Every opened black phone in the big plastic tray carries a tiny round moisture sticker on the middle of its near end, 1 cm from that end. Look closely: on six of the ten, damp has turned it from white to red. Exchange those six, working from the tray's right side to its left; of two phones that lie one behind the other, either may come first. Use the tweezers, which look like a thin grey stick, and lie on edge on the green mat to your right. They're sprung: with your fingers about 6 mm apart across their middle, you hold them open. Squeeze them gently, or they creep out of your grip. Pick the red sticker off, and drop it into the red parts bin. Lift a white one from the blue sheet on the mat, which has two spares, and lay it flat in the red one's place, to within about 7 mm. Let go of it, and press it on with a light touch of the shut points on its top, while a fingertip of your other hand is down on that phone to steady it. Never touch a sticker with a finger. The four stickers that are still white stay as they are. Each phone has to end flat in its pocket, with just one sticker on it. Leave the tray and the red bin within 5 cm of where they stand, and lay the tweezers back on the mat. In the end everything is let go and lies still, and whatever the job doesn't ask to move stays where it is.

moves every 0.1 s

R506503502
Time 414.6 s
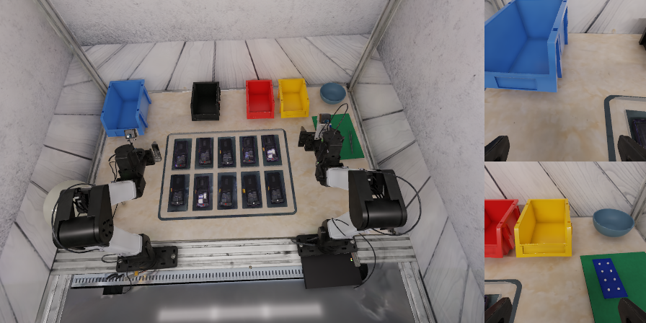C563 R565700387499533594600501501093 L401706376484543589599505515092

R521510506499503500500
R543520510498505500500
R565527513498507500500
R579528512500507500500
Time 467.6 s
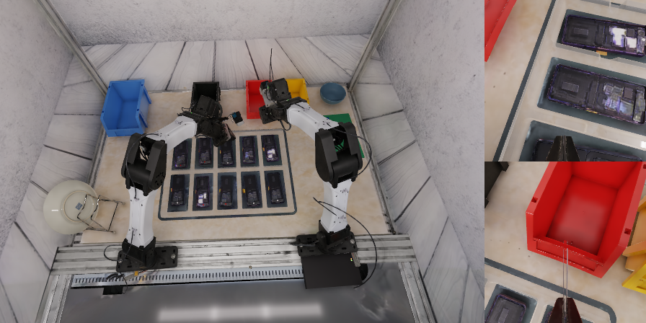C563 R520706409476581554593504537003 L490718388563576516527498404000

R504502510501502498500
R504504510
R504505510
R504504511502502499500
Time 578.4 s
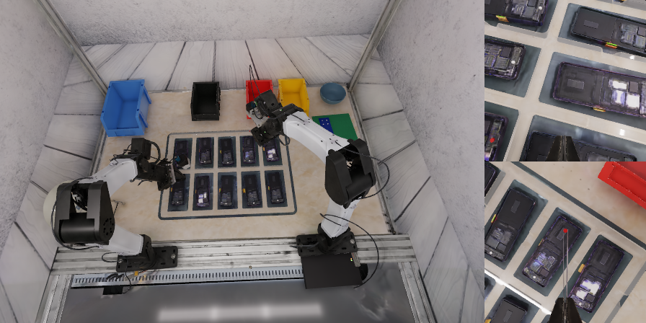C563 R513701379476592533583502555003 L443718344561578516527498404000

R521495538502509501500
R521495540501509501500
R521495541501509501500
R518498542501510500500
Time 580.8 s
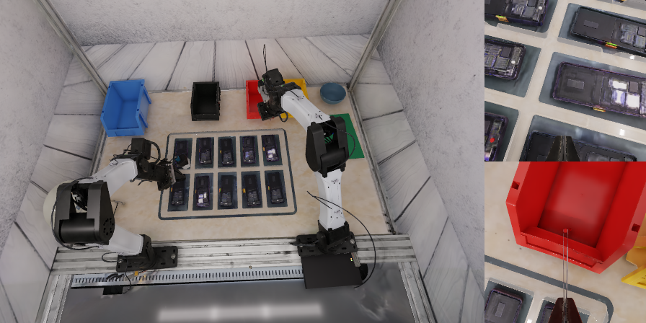C563 R521709411483591538594503535003 L443718344561578516527498404000

R502502503
R501501501
hold
hold
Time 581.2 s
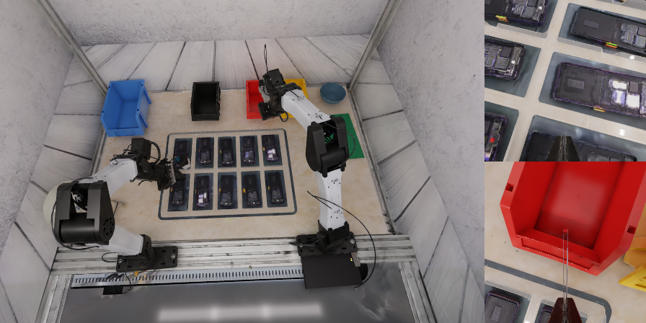C563 R522710412484591539594502534003 L443718344561578516527498404000

hold
hold
R500500500500500500496
hold
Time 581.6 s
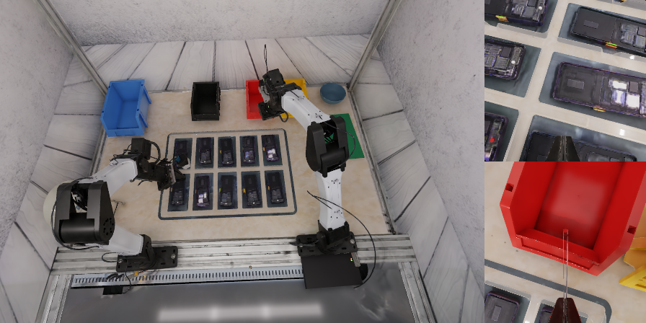C563 R522710412484591539594502534002 L443718344561578516527498404000

R500500501500500500506
R500500501500500500506
R500499501500500500505
R500498501
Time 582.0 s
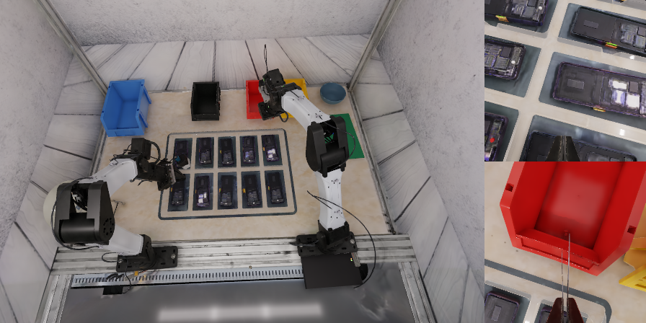C563 R522710412484591539594502534005 L443718344561578516527498404000

R499488504503500501500
R498478507505500502500
R497465500506501502500 L510498500
R498452493506501502500 L520496501
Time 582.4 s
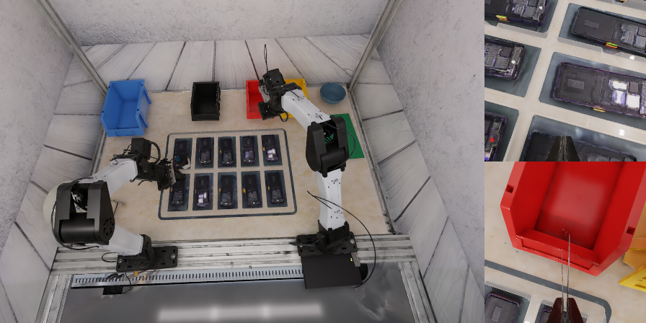C563 R522709412484591539594502534005 L443718344561578515528497404000

R498451491506501502500 L520495501
R501456478508503502500 L521495502
R503466467509504502500 L518496504
R503478456509505501500 L519496505502498501500
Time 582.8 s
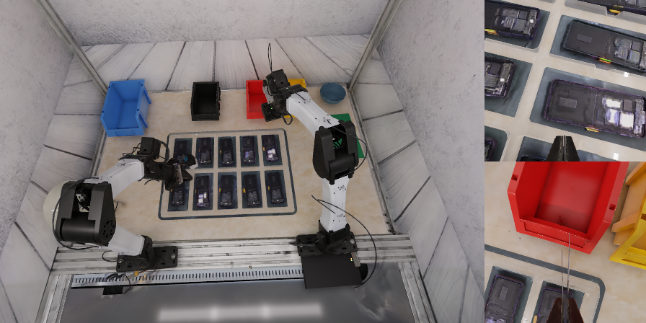C563 R525704403486590541595501530005 L450718344561578513526496404000

R510482467511506502500 L518497504502498501500
R519482480513507503500 L514498505503498501500
R530482489515508503500 L512499506503497501500
R523479498513506503500 L508498506503498500500
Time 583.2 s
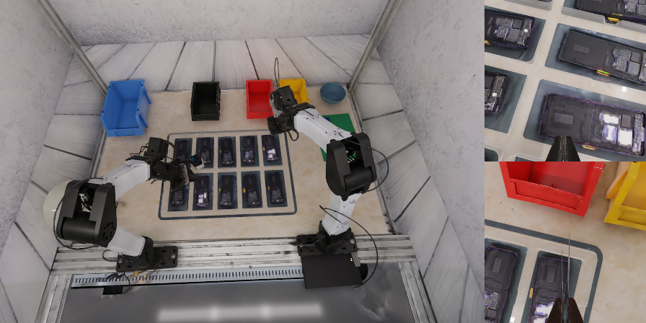C563 R531706392488588545597500525005 L454718344561578513527496404000

R528479503513506502500 L505497506503498500500
R530479506514506502500 L502497505
R539484500513506502500 L502497504
R529483502511504501500 L501497503
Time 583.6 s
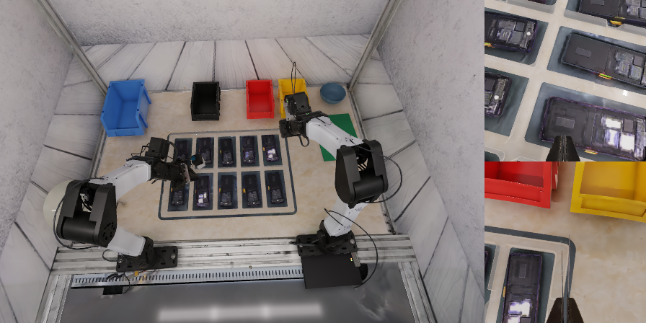C563 R543707391492586551599500516005 L455718345561578514528496404000

R528481505512503501500 L502497503
R528481505513502501500 L502497502
R536485501513503501500 L501497502
R528483503512502501500 L500497501
